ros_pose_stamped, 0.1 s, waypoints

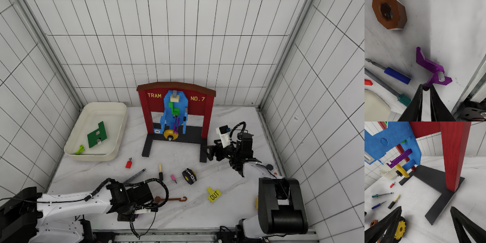R 370 -196 126, 61 68 -40, 59 -73 -35, 92. L 121 152 25, 20 8 -98, -98 3 -20, 13. Camera -120 -62 880, 64 0 -76, 0 -100 0
right_pose: {position: {x: 0.3700, y: -0.1958, z: 0.1263}, orientation: {x: -0.816, y: -0.186, z: -0.447, w: 0.316}}
right_gripper: {position: 0.0919}
left_pose: {position: {x: 0.1206, y: 0.1516, z: 0.0254}, orientation: {x: -0.696, y: 0.709, z: -0.041, w: 0.102}}
left_gripper: {position: 0.0131}

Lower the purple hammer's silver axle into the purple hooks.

right_pose: {position: {x: 0.3701, y: -0.1955, z: 0.1254}, orientation: {x: -0.814, y: -0.185, z: -0.450, w: 0.318}}
right_gripper: {position: 0.0921}
left_pose: {position: {x: 0.1208, y: 0.1499, z: 0.0462}, orientation: {x: -0.695, y: 0.711, z: -0.051, w: 0.095}}
left_gripper: {position: 0.0000}
